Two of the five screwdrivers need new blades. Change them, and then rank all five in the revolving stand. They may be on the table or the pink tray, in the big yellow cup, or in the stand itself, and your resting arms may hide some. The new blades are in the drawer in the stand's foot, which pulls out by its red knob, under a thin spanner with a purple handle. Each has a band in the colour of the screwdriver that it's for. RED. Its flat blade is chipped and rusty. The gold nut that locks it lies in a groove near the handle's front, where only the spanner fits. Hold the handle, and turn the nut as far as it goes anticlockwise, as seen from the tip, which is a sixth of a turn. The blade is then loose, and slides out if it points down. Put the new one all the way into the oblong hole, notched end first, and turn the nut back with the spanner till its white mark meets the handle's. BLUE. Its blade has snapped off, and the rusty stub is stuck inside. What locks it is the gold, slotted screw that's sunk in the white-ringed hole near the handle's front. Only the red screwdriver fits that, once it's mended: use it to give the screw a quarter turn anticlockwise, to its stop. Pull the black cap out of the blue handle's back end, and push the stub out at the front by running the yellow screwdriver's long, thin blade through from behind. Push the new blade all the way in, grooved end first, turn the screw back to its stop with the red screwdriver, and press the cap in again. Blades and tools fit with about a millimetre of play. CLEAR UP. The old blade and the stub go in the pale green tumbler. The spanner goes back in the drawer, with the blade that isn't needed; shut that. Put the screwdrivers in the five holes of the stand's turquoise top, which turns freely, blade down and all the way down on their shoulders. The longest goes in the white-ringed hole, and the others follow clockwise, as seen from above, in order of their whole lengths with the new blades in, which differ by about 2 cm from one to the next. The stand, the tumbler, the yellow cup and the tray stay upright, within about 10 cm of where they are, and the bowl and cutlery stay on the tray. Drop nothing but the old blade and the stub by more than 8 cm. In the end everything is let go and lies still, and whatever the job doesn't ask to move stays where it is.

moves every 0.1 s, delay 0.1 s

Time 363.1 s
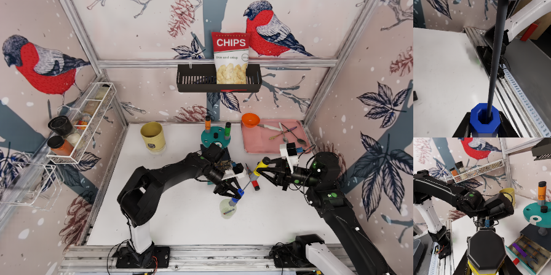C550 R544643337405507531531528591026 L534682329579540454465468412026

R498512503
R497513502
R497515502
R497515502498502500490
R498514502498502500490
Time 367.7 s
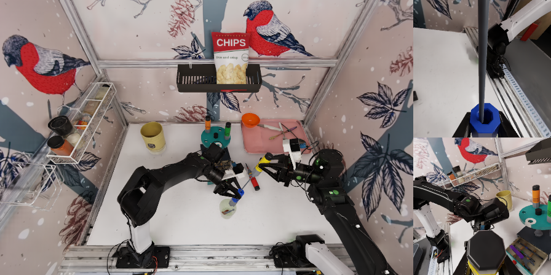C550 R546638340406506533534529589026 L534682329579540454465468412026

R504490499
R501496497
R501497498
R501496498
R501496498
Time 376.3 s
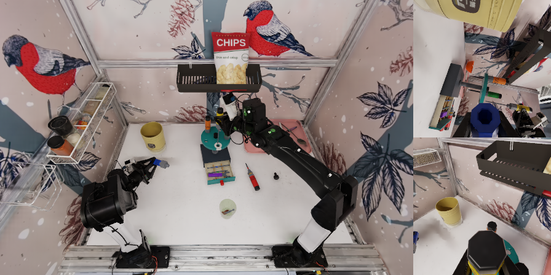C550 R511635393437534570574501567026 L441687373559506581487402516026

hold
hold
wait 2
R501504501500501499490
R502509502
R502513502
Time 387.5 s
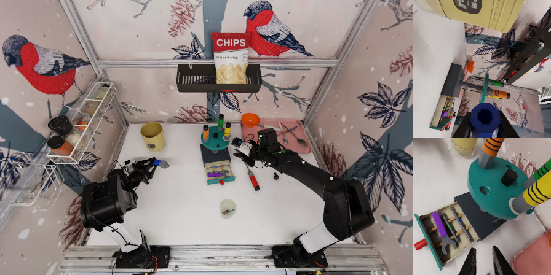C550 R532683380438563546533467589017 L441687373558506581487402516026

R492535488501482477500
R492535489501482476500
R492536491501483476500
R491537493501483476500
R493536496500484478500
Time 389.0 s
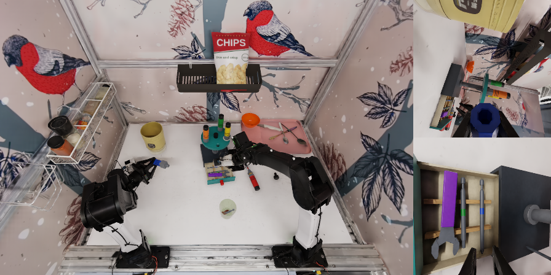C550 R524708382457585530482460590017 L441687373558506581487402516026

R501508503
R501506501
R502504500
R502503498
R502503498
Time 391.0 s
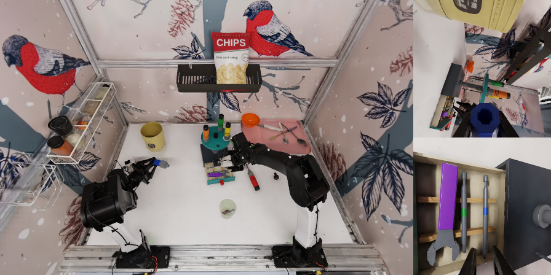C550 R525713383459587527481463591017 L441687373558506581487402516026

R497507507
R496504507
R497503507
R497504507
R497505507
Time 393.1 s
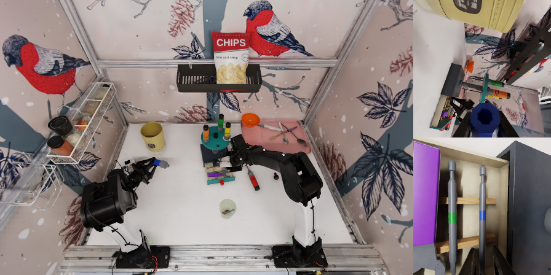C550 R524718386459586530481460590017 L441687373558506581487402516026

R500501498499500499483
R500501498499500499495
R501501498499501500495
R501501498499501500495
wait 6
R500497497
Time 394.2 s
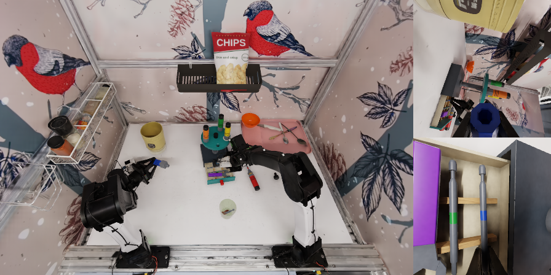C550 R524718386459586529481461590006 L441687373558506581487402516026

R499493495
R500486491
R502480488
R503470482
R503461479501498499495
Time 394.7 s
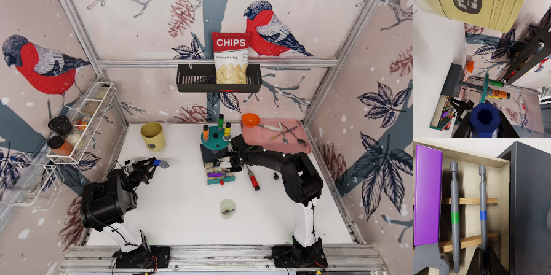C550 R524717385459587528482462591006 L441687373558506581487402516026

R495455478507502498495
R486453479514505497495
R477457477519508496495
R472460482524512496495
R471461490527515496495
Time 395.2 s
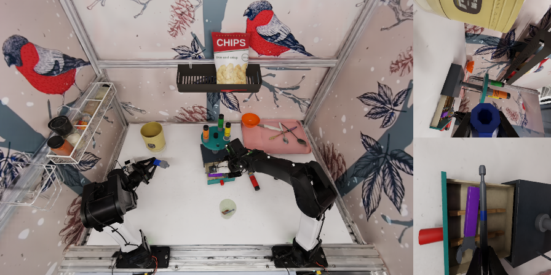C550 R520707372464587534480457588006 L441687373558506581487402516026

R472459495530518497495
R473455497532519498495
R475453496533520499495
R476450496533520500495
R476449496533520500495
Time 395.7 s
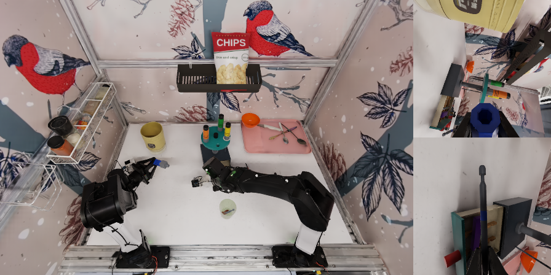C550 R505700360480575563483434573006 L441687373558506581487402516026

R474448497533520501495
R473451496533521500495
R476455492531521498495
R481458491529520498495
R490463495524517499495
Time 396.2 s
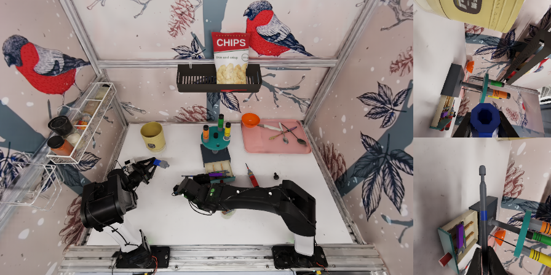C550 R491689354494551586489414550006 L441687373558506581487402516026

R494466498522515499495
R495468499520513499495
R492470498518511500495
R491472495516509500495
R494475496514508500495
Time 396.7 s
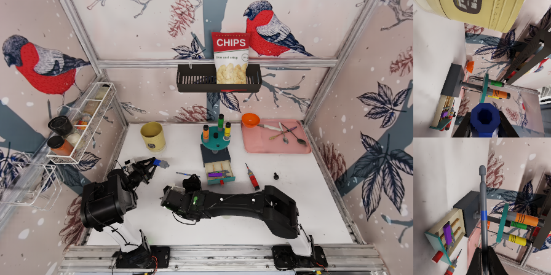C550 R487684352504537593490408537006 L441687373558506581487402516026

R496478500511506501495
R497482504509505501495
R495483505508504501495
R492483507508504502495
R492484507507504502495
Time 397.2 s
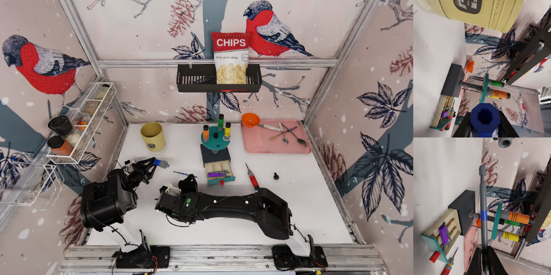C550 R484683352508532595490406532006 L441687373558506581487402516026

R495484506507504502495
R498484505506504502495
R501484504506503502495
R501484504506503502495
R501484503507503502495
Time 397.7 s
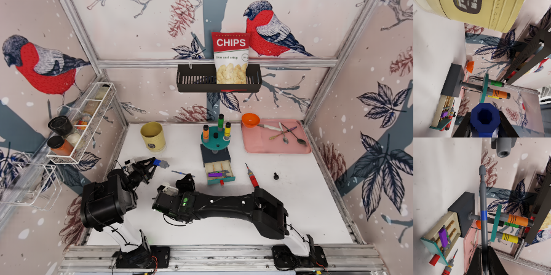C550 R482683352508531595490406532006 L441687373558506581487402516026

R500484503507503502495
R500485503506503502495
R499488503504502502495
R499492502503501502495
hold
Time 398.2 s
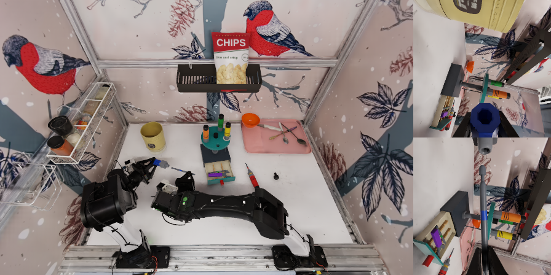C550 R482679353510526596493404527006 L441687373558506581487402516026

hold
R501503500
R501503499
R501503499
R501503499
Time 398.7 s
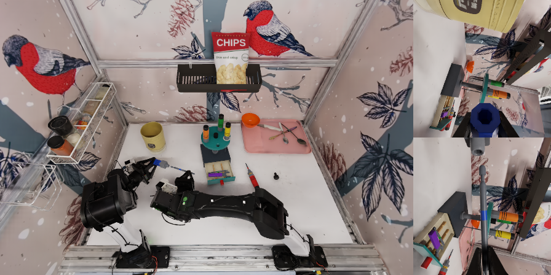C550 R482678353510525596494404526006 L441687373558506581487402516026

R501503500
R501502500
hold
hold
hold
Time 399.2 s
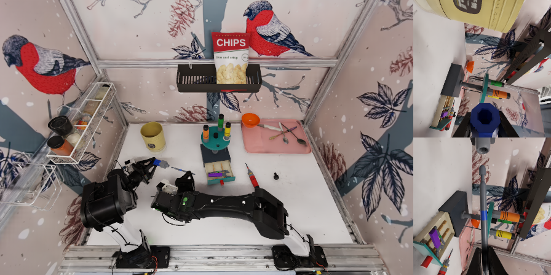C550 R482679353510525596492404526006 L441687373558506581487402516026

hold
L504500498
L507500497
L507500496
L508500495
L509498495
L509496495
L509495495
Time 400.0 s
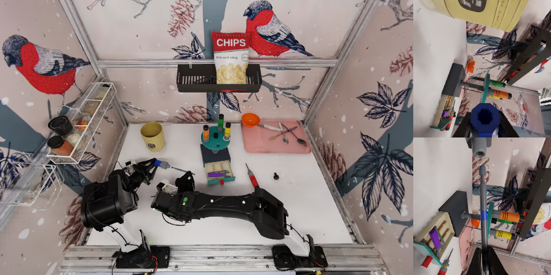C550 R482679353510525596492404526006 L443688373558507581487402517026

L509495495
L509496495
L509496495
L509497495
L507497495
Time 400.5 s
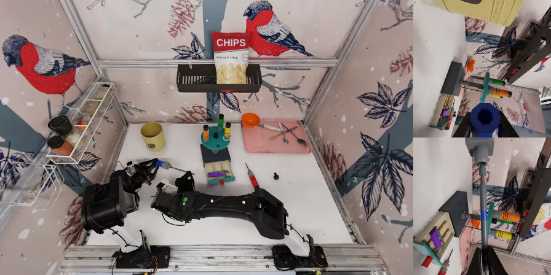C550 R482679353510526596492404526006 L445687372558506581488402516026

L506498496
L505497497
L505498497
L505498497
L505498497
L504498497
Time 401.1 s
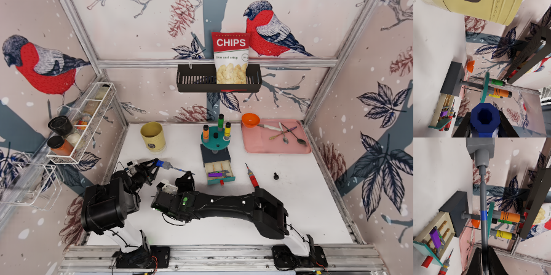C550 R482679353510526596492404526006 L445687372557506582487402516026

L504499497
L502500498
hold
hold
hold
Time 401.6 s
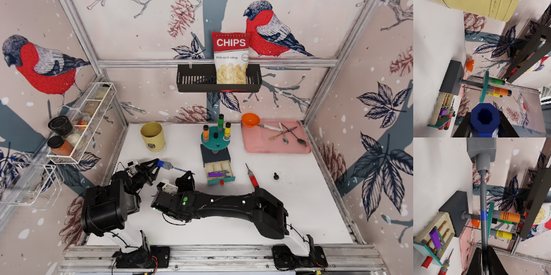C550 R482679353510526596493404526006 L446686371558506582487402516026

L503500499
L506500498
L509499496
L510499496
L510499496
L511499495
L510499496
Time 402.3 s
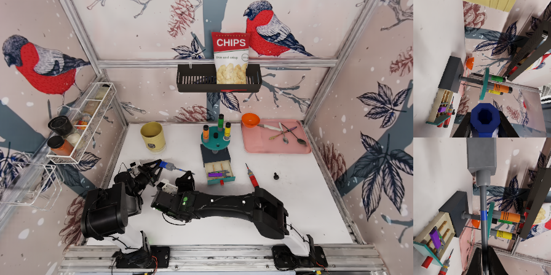C550 R482679353510526596493404527006 L450686369559506581487402516026

L505500498
L505500498
L506500498
L508500497
L508499497
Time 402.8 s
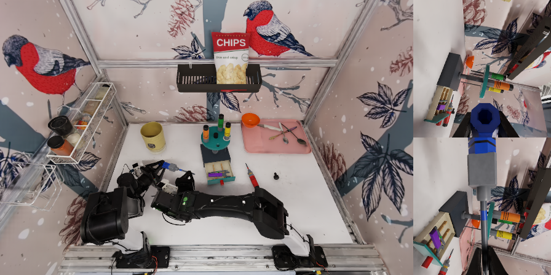C550 R482679353510526596493404526007 L453685368558506581487402516026

L505500498
L503500499
L504500499
L504500499
L504500499
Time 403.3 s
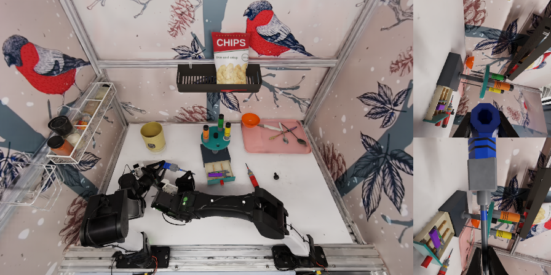C550 R483679354511525596492404526007 L454685368557506582487402517026

L503500499
L503500499
L503500499
L503500499
L503500498
L502500498
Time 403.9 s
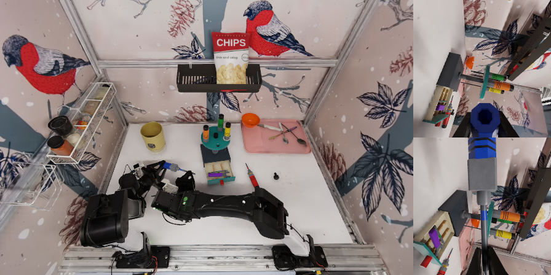C550 R483679354511526596492404526007 L454685368557507582487402517026

L502500498
L502500499
L502500499
L502500499
L502500499
L502500499
R499500500500500501526 L502500499
R499500500500500501526 L502500499
R499500500500500500520
L492499504500496500490
L490499506500495500490
L491500505500495500490
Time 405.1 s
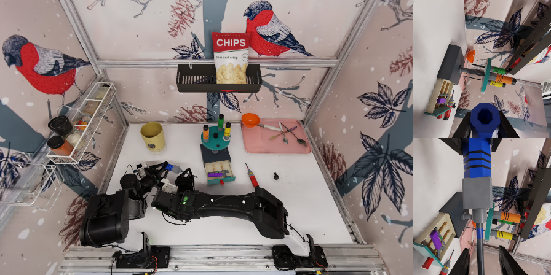C550 R482679354510526596494404527032 L457685366562506579488402517026

L492499505500495500490
L493499504500496500490
L495500504
L497499503
R499496489 L498499502
R497494477 L499500501
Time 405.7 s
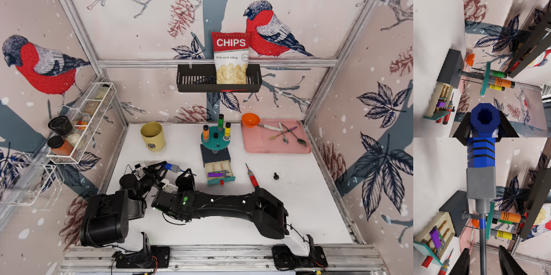C550 R483679353510526596492404527032 L455685367559506581487402517026

R502493466498501501468
R510498460496502501468
R525511462492505500487
R536521467488507500500
R536524474486508500500
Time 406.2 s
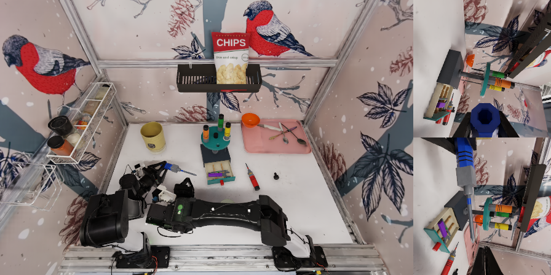C550 R484673339508532594502405532000 L455685367558506581487402517026

R539528479484510504500
R543530483482512507500
R535524488486510506500
R531523494485511508500
R530527500484512510500
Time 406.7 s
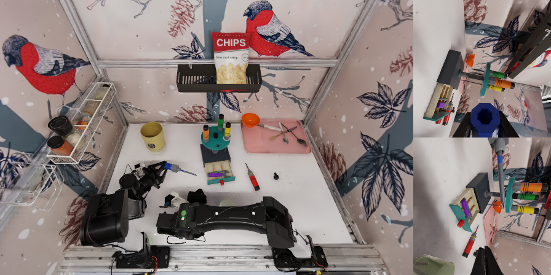C550 R495680333515548586513412546000 L455685367558506581487402517026

R530530506483512509500 L499486506500502499490
R526527512484512510500 L499472513501504497490
R519524514486511511500 L499460517500505496490
R512519508490508508500 L501471509499505496490
R511522514489508508500 L501482507491506494490
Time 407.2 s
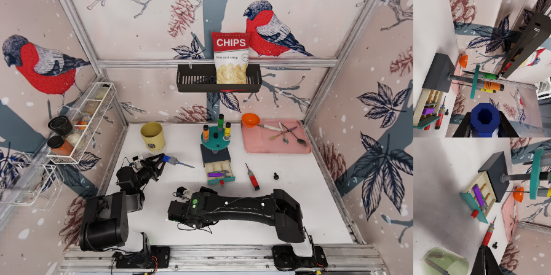C550 R505688337520563575530424557000 L453673373560500580487401510026

R512526522487510509500 L500489508484508492490
R513525522488509507500 L500490508484507493490
R511529526489508507500 L500495503484506493490
R506533523489506506500 L501507497481506493490
R504538524489506506500 L500513496478506492490
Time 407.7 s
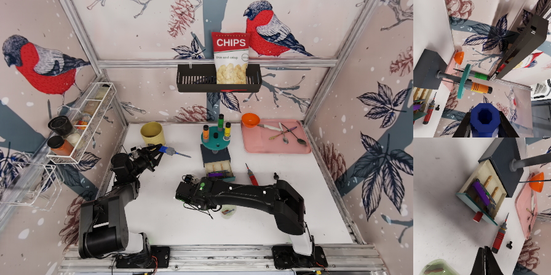C550 R509695347522573564546434560000 L452669378564507576481405524026

R502544524489505505500 L499517495476505491490
R503553523490505503500 L499521492475505490490
R502550514491502500500 L501521491478505492490
R501550506493500499500 L501525488477505491490
R500548504495498498500 L501528487475505490490
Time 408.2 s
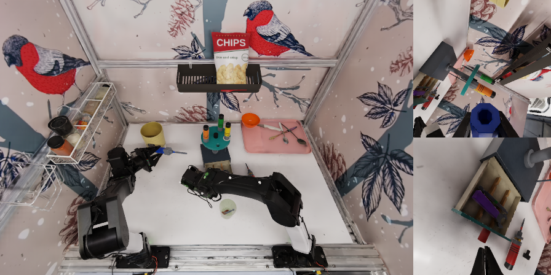C550 R510705356521579557556442560000 L449672378566518573475413544026

R500539502496498498500 L501532483472505488490
R501532500496498497500 L503533480471505487490
R503523499497499497500 L505532475471505486490
R504519499497499497500 L507530473472505486490
R506519498496499496500 L508527470472505485490
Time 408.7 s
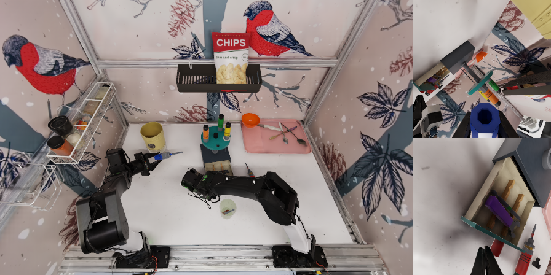C550 R509711356519580557556444561000 L447682374570530565467434567026

R506519498496499496500 L509525469472505484490
R507517498497499496500 L511521466472504483490
R505512499498500497500 L513518464472504482490
R502505500 L515513462472504481490
L516509461473503480490
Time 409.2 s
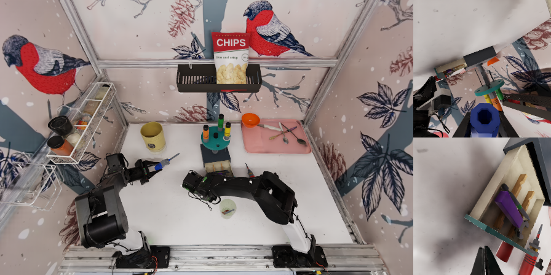C550 R511716356522581554553443563000 L447692365575540553459465584026

R499498501 L519501459472503479490
R499498501 L522495457472502478490
R499498501 L519492466479502481490
R499498501 L519486470484502484490
R499498501 L519481474488502486490
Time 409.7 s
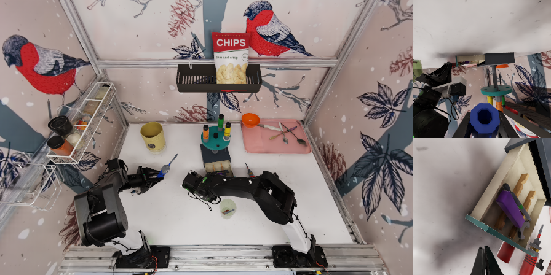C550 R511716356522581554553443563000 L450694356580541543456492590026

R499498501 L519477475490502488490
R499498501 L518476477492502488490
R499498501 L517478479492502489490
R499498500 L516481481492502489490
R499498500 L516482482492502489490
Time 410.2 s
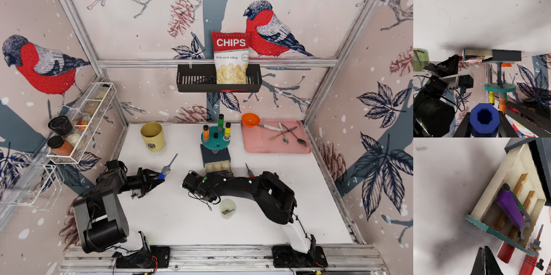C550 R511716356522581554553443563000 L452690352582540541456499590026

R499498500 L516481482493502490490
L516481483493502490490
L516482484494502490490
L514484485494502490490
L513486487494501490490
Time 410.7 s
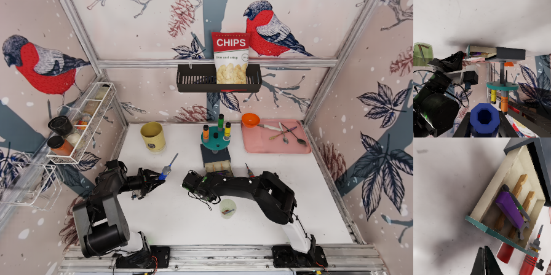C550 R510716356522581554554443563000 L454687350583540539457502590026

L512487488495501491490
L512488489495501491490
L512488489495501491490
L511488489495501491490
L510490489495501492490
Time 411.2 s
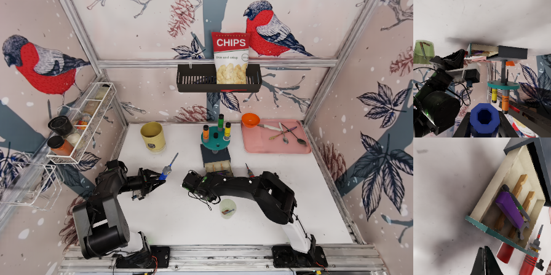C550 R510716356522581554554443563000 L455686349584538538457503590026

L507493491496501494490
L505497494497500496490
L503499496498500498490
L501501498
L500503498
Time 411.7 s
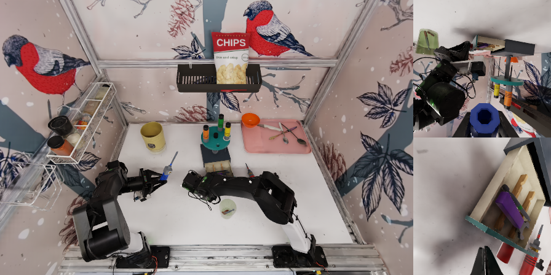C550 R510716356522581554554443563000 L457683347586535537458508590026

L500503499
L500503499
L500503500
L500503500
L499503500
L499502500
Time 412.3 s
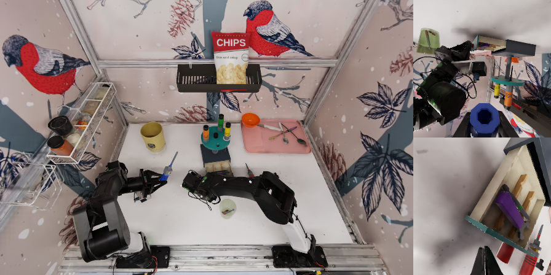C550 R510716356522581554554443563000 L457684347586535537458509590026

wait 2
R500499506
R500499512
R498500521
R498502527
R497506531
R497510532498499497500
